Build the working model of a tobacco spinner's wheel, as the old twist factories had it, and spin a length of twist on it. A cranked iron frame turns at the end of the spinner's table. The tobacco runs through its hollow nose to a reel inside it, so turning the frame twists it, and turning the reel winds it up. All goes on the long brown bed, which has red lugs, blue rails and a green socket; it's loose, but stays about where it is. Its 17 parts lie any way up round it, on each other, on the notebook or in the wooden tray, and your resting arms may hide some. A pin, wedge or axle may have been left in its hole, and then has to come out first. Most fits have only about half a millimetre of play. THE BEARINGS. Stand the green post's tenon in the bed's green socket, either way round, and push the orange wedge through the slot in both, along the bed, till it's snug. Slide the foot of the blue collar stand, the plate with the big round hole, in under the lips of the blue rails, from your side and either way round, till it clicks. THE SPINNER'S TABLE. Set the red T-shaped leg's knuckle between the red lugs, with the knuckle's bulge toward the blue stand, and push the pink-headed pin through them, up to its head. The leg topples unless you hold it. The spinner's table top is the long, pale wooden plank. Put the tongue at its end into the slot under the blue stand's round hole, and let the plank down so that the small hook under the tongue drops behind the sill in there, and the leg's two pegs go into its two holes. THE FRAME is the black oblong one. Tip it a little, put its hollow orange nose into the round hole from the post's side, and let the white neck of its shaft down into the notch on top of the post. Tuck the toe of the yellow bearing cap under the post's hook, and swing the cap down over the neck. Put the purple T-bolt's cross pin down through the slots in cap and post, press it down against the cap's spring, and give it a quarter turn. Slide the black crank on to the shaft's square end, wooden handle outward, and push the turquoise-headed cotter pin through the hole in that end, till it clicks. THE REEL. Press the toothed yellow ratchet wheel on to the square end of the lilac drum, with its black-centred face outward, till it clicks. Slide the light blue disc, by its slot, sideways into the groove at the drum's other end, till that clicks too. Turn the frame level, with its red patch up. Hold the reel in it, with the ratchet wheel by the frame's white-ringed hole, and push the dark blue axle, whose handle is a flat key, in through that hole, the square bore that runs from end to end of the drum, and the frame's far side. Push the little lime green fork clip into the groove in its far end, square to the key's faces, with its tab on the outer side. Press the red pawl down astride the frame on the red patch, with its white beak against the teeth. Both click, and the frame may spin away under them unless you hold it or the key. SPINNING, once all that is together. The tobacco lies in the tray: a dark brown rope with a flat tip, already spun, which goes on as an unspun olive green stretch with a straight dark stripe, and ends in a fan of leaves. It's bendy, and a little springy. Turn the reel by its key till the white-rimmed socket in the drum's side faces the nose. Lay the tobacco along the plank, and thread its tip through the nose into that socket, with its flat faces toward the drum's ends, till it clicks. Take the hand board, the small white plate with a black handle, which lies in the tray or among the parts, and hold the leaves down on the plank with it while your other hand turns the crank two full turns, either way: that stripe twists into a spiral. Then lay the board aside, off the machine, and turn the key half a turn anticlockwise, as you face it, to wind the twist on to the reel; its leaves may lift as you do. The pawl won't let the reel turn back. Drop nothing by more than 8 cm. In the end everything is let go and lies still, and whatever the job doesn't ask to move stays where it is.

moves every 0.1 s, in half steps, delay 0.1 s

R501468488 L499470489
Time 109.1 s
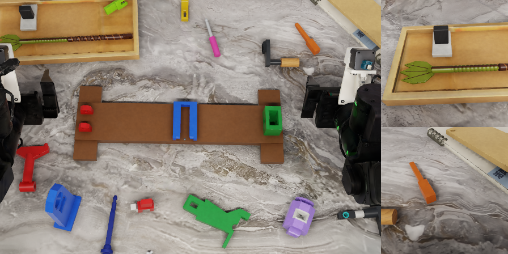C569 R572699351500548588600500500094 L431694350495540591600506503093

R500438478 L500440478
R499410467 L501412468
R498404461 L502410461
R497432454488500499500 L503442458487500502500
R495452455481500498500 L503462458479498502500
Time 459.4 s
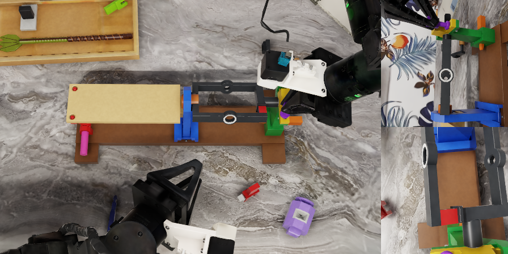C569 R542673326448586500502501600007 L509667297561528574501593464027

R498518496498482501494
R499518498496490500494
R500500500500500500494
hold
hold
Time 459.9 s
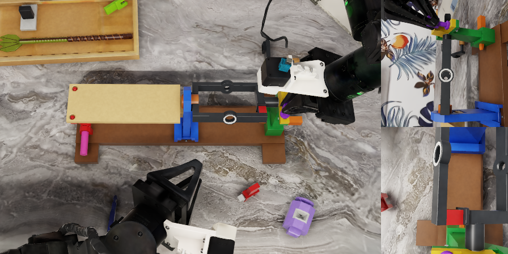C569 R542673326448586499497499600007 L509667297561528574501593464027

hold
hold
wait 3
R500502500500498500514
R500502500500498500508
R499502498500498500506
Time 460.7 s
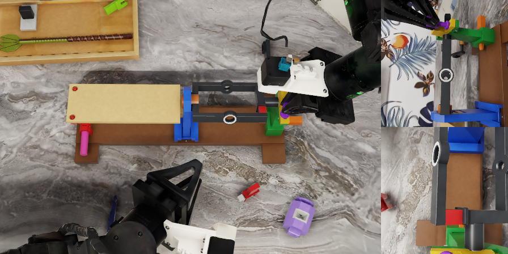C569 R542674326449586500497499600012 L509667297561528574501593464027

R498498496
R498498496
R498498496
R496498497
R496498497
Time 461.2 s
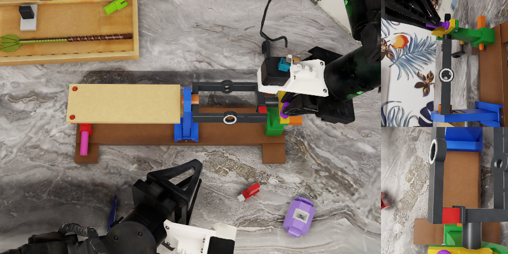C569 R542674326449586500497498600015 L509667297561528574501593464027

R496498497
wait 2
R513470495
R530444493
R524416481514508502540
R513406464530516502540
R493400443548524502539
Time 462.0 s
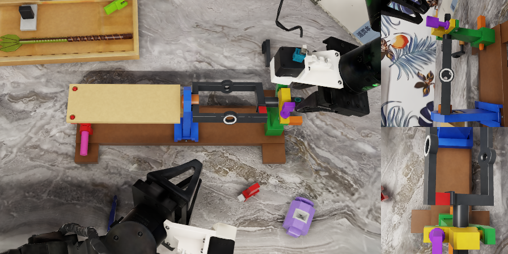C569 R546667327449586505499493600043 L509667297561528574501593464027

R484392438562532502518
R486400455566540502509
R497408477567546504500
R514428506560538507500
R526442525553528511500
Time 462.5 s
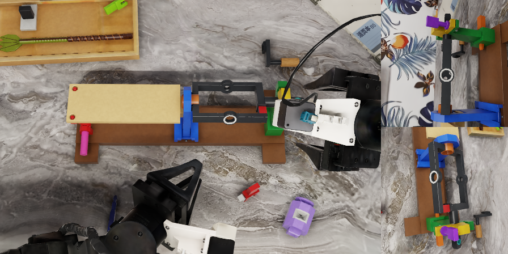C569 R542647312450575544511455589071 L509667297561528574501593464027

R534454539545512513500
R534458541540498513500
R531458538541484515500
R525456532544474516500
R524458528546466515500
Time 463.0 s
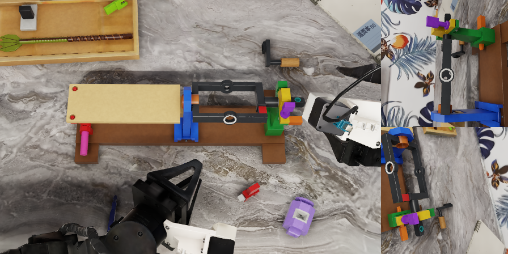C569 R551642318450559563522438575071 L509667297561528574501593464027

R521456528548460514500
R522458529550456515500
R524462528550454515500
R522468529553454516500
R519470528557452515500
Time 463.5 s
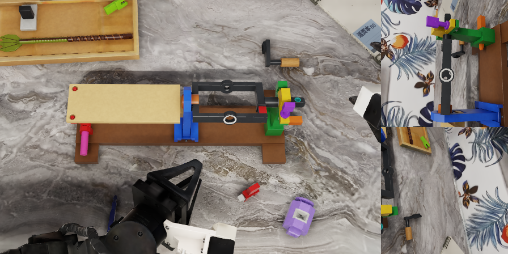C569 R561639325435539565518425563071 L509667297561528574501593464027

R513490534539458511500
R511510544522466507500
R496540554497476499500
R483562558478484493500
R470586560465490489500
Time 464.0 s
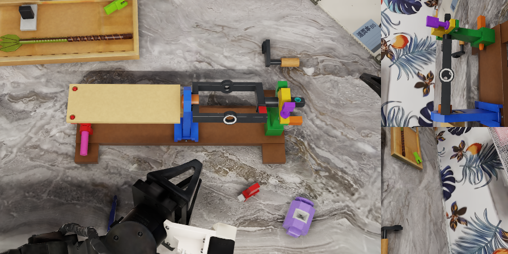C569 R565644336421528555512420558071 L509667297561528574501593464027

R471602567456496484500
R478612570451500483500
R481616573448504482500
R483616572445504481500
R482618570443506482500
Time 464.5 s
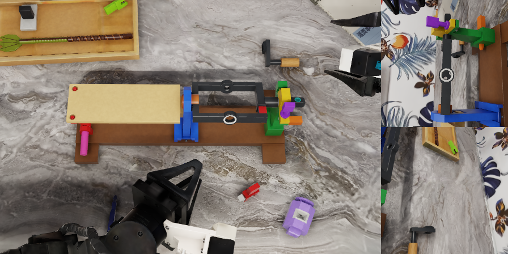C569 R558666350420547538502439579071 L509667297561528574501593464027

R481618568442506483500
R481620564440506484500
R479618560439504482500
R479618556439504482500
R487580527452504486500
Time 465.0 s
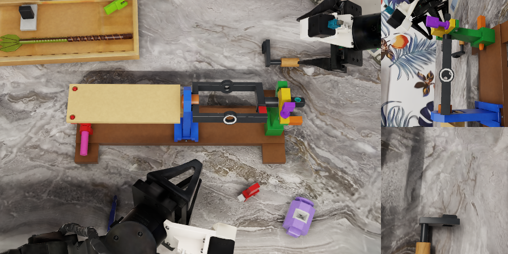C569 R553690366425564519496467594071 L509667297561528574501593464027

R496544497466506491500
R502512479478506496500
R503496487487504497500
R503496492492504497500
R502496495492504497500
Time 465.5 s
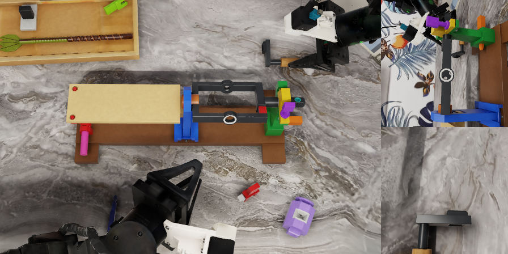C569 R551699368428569510496481598071 L509667297561528574501593464027

R503494496495502498500
R502494499
R500496500
R500500500
hold
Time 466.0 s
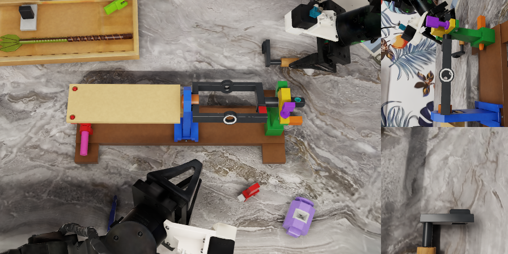C569 R552698368429570509497484599071 L509667297561528574501593464027

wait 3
R487512502
R477522503
R475526504
R470534499497500499500
R472536499
